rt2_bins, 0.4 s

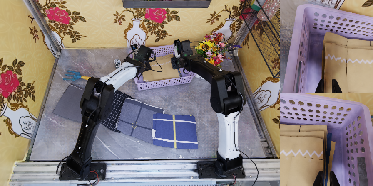R 576 -176 73, 66 0 -75, 18 -97 15, 12. L 539 38 83, 66 -7 -75, 17 -96 24, 12. Camera -86 44 839, 51 0 -86, -1 -100 -1

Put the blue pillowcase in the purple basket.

0 127 129 127 129 128 131 178 130 129 129 128 126 129 177
